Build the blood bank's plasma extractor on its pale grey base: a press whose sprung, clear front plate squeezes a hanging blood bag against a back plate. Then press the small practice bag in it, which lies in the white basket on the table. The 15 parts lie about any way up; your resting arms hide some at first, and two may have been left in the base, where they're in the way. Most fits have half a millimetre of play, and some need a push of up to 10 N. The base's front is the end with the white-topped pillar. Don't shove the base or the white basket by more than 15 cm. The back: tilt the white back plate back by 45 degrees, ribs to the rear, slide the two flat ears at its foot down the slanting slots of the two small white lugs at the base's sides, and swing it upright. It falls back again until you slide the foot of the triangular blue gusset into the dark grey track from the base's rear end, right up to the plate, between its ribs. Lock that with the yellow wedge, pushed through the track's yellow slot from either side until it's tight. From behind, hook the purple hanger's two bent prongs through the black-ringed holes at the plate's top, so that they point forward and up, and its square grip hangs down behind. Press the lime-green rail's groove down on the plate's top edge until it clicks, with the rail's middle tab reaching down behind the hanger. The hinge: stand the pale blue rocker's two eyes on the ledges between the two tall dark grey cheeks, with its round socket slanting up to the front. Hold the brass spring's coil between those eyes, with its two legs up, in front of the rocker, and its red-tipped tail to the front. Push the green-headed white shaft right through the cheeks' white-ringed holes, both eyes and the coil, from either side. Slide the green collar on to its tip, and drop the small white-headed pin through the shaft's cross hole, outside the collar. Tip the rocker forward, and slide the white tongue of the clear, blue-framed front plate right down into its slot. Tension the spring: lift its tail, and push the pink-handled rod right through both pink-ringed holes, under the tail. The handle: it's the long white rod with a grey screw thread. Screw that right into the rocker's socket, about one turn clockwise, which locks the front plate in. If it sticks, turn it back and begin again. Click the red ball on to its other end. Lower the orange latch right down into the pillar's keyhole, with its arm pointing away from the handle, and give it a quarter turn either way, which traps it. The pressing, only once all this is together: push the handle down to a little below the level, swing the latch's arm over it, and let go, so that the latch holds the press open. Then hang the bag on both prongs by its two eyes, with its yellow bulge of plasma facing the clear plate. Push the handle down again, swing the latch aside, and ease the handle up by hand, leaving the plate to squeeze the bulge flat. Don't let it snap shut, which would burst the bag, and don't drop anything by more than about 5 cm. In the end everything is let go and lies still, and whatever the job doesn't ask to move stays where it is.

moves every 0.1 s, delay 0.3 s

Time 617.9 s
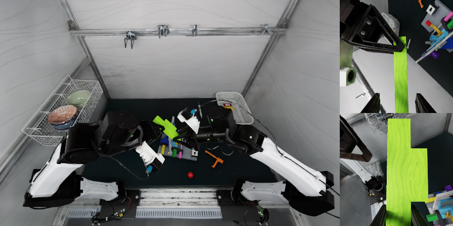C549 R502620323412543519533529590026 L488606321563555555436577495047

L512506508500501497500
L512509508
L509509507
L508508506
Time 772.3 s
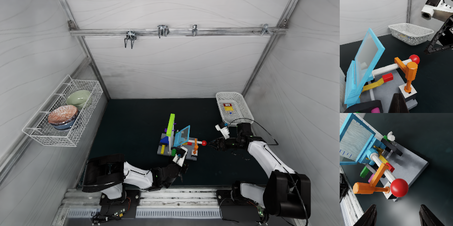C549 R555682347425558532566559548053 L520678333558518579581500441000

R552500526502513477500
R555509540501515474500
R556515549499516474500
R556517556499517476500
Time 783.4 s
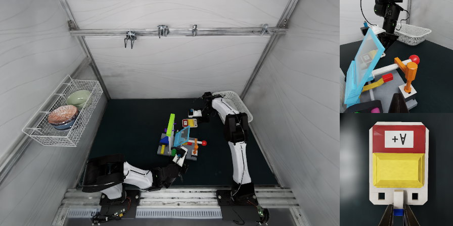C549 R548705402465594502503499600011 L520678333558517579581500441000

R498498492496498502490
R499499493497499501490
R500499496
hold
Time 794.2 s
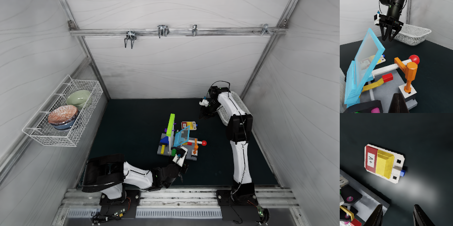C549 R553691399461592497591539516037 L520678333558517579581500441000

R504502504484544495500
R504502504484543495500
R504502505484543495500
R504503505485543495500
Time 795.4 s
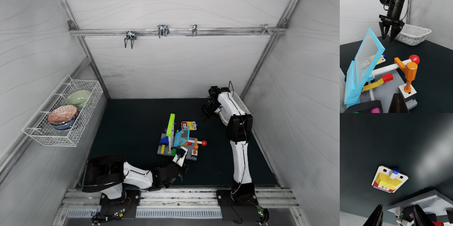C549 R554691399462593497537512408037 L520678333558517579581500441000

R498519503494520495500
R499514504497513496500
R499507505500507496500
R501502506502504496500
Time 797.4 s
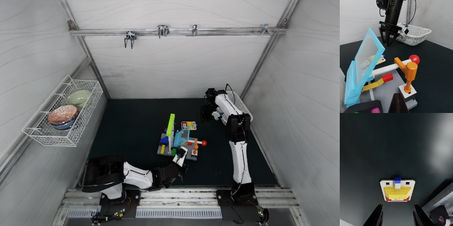C549 R553697401467594499499498400037 L520678333558517579581500441000

R490522500
R489525499
R490526498
R493524500
R495524499
R497521499
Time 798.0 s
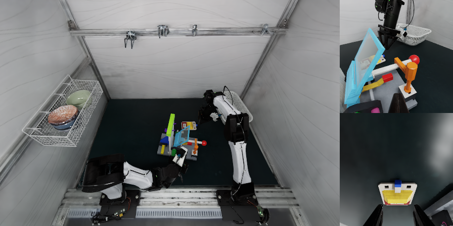C549 R550701401466594499501499400037 L520678333558517579581500441000

R497519499
R497518498
R497519496
R497520496
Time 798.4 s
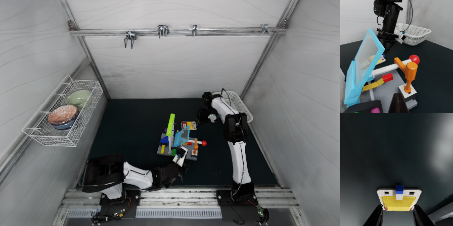C549 R548705401466594500501500400037 L520678333558517579581500441000

R497520496
R499518496
R500514495
R501512495
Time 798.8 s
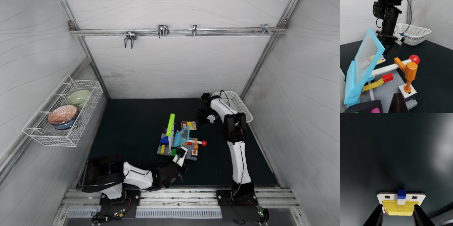C549 R547707402466594501500501400037 L520678333558517579581500441000

R501511495
R501510494
R501510494
R501509495
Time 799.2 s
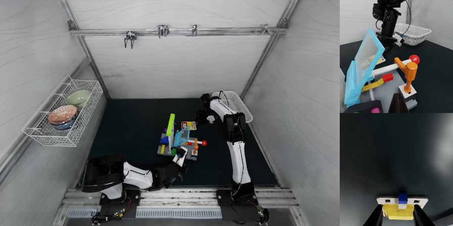C549 R547709402466594501500501400037 L520678333558517579581500441000

R501506497
R500503498
hold
hold
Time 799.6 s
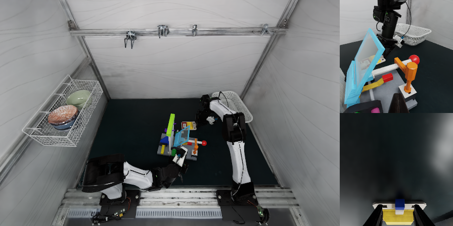C549 R547711401466594499500499400037 L520678333558517579581500441000

hold
R500499500500499500463
R500499500500499500463
R500499500500499500485
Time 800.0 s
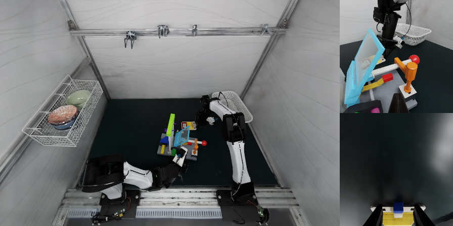C549 R547712401466594499500498400037 L520678333558517579581500441000

R500499500500499500490
R500499500500499500490
R500499500500499500490
hold
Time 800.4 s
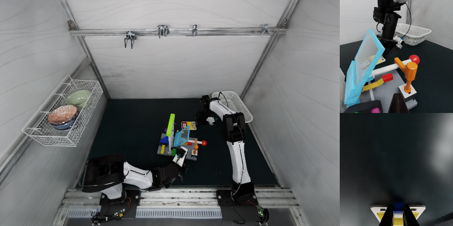C549 R547712401466594498500498400011 L520678333558517579581500441000

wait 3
R500485500 L506492495496498501539
R500471500 L511485490493495502539
R501452502508490500490 L518469485490489503524
R502440501514480499490 L518462485488483506500
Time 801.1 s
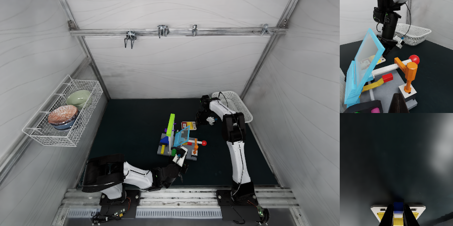C549 R547712400467594498501498400011 L521678333558518579581500441008

R504435497519471497490 L507471486489479509500
R505426497524466496490 L494484487492477513500
R506422497527463495490 L483507490496479516500
R506425496528462495490 L482517492499482517500
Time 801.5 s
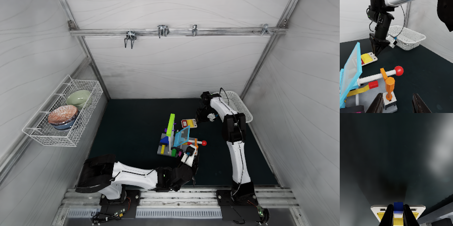C549 R547703401467594499511503401011 L531662327555522581584490446039

R507431494528461493490 L481518498501486514500
R507435492527461492490 L484511501502490509500
R506437491527461491490 L487506503503494506500
R506437491528460491490 L492503503503496504500
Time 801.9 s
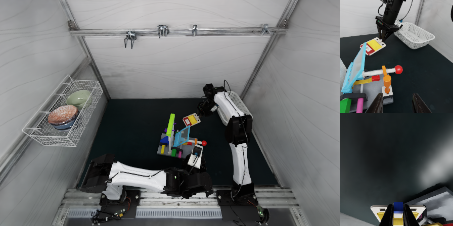C549 R548684400469595508545522414011 L532658322540531586592493460039

R505437489528460491490 L495502502503497504500
R505437488529460490490 L495502502502497504500
R503438486529460490490 L497502501502498503500
R501440485529460490490
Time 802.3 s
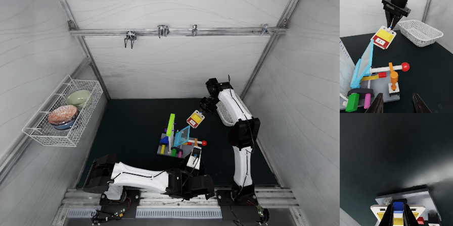C549 R549672397472595515572532438011 L529660322535532588593497464039

R499443483528460490490
R497447482528460490490
R492451480528460492490
R488453479528460494490
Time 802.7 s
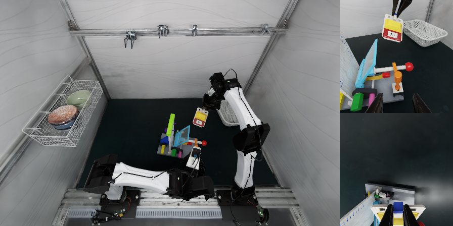C549 R550655392472592527593533484011 L528660323532531590594500467039

R479457478529460498490
R470458480529459502490
R459462479530459509490
R451462480530459514490
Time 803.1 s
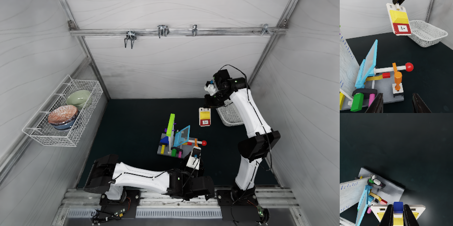C549 R548645385469589534594523527011 L528660323531531590594500467039

R446465476530461519490
R442462474530462524490
R444463469530463527490
R447461466530464529490
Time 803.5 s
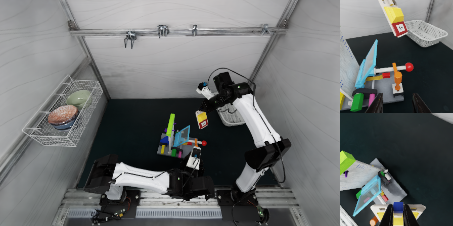C549 R538640377452581534575518564011 L528660323531531590594500467039

R455463467529468527490
R461465468528472526490
R470470476524478522490
R477475481520483518490
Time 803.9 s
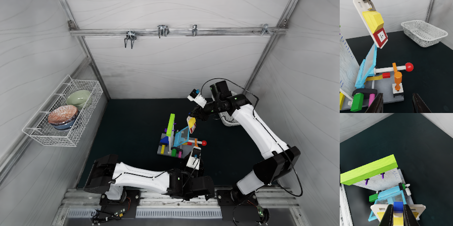C549 R523639366428564526545516588011 L528660323531531590594500467039

R480487488514487514490
R487494494511492511490
R492496497511495509490
R492495498510496509490
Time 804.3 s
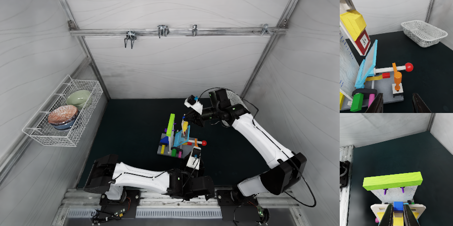C549 R515638359415550519526507596011 L528660323531531590594500467039

R493495497510496509490
R493495498510497509490
R493496497510497508490
R493495497509497508490
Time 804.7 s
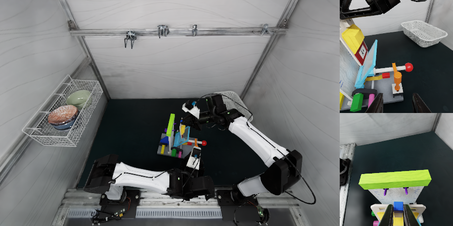C549 R513645359414548517523507597011 L528660323531531590594500467039

R494497498509498508490
R495499499508499507490
R497495499507499506490
R499491499505500505490
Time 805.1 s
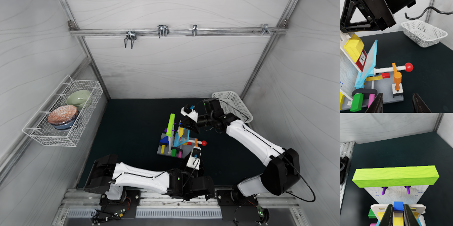C549 R511651359413547517521505598011 L528660323531531590594500467039

R500488500505500505490
R500488499505500505490
R500488499505500505490
R500487499504500505490
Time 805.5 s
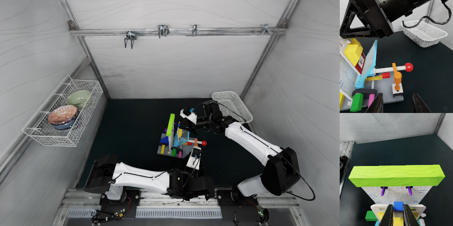C549 R510653359412545517520503598011 L528660323531531590594500467039

R500487499504500504490
R500487500504500504490
R500491500503500503490
R500495500
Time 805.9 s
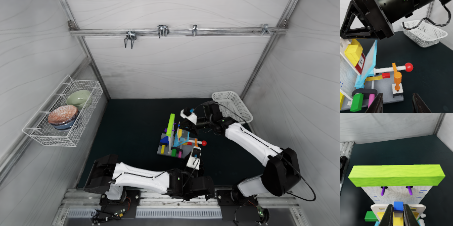C549 R510653359412544518520502598011 L528660323531531590594500467039

hold
hold
hold
hold
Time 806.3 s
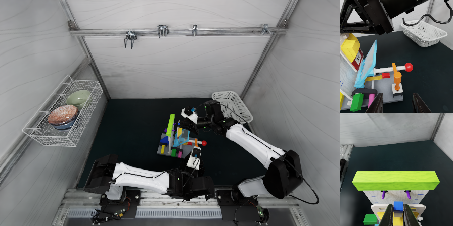C549 R510650359411541520521499598011 L528660323532531590594500467039

hold
R497502500499499501490
R494502499499499502490
R494502500
R494505501
R492506501
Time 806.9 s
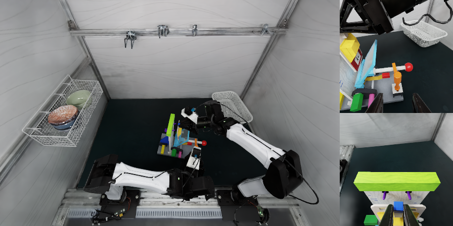C549 R510649359410540519520499598011 L528660323532531590594500467039

R493507500
R495508501
R497508502
R497508502
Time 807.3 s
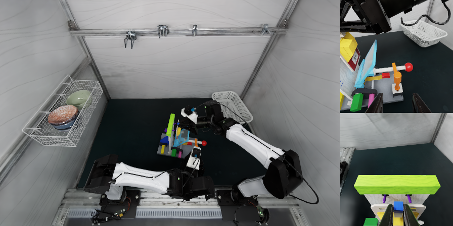C549 R509649359409538519520499598011 L528660323532531590594500467039

R497509502
R497509502
R498508501
R499505501
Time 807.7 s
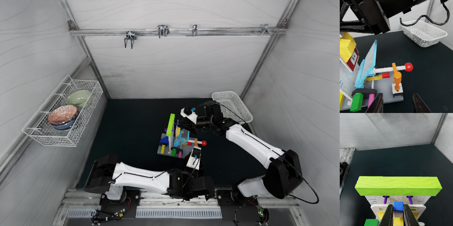C549 R508649359409537519520499598011 L528660323532531590594500467039

hold
hold
hold
R499501502501501500490
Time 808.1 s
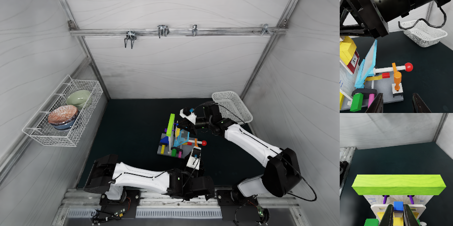C549 R508651359409538518519500598011 L528660323532531590594500467039

R498501502
R497502502
R496503502
R496503502
R496503502
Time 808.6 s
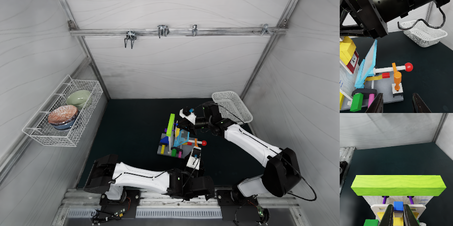C549 R507651359409538518520500598011 L528660323532531590594500467039

R497503502
R497503502
R497503502
R496503502
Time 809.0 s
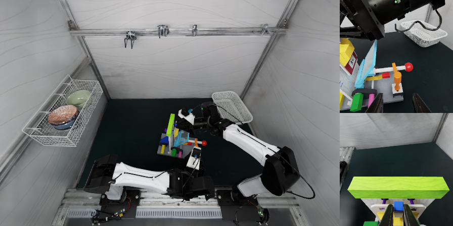C549 R506652359409538518520500598011 L528660323532531590594500467039

R496503502
R496503501
R496503502
R496503502
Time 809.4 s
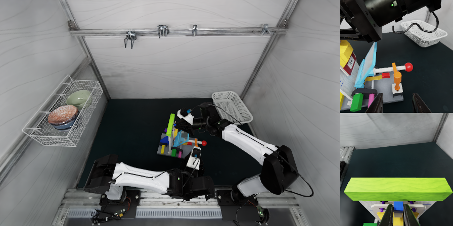C549 R505653360409538518520500598011 L528660323532531590594500467039

R498502502
R499501501
hold
hold
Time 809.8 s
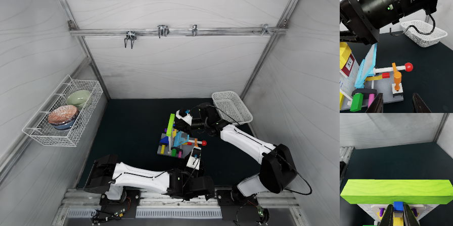C549 R503654360409538518519500598011 L528660323532531590594500467039

R501501501501500500514
R501500501501500500512
R501500501501500500510
hold
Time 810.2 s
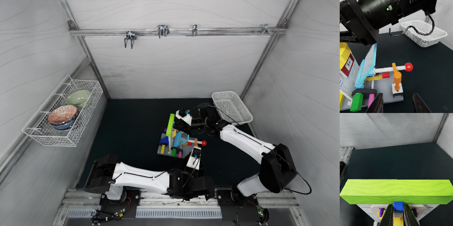C549 R503654360409538518520500598012 L528660323532531590594500467039

hold
hold
R510497499
R519494497
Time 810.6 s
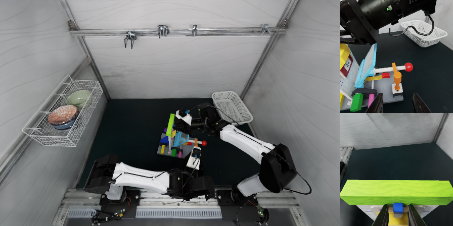C549 R503654360409538519520499598023 L528660323532531590594500467039

R525491494
R526487491
R521486488
R513491488499497500500
R510494488498497500500
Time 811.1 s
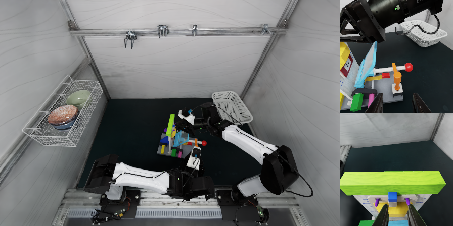C549 R508654361410539521522498598023 L528660323532531590594500467039

R510494489498497500500
R511492490499497501500
R512490491
R511489490500497501500
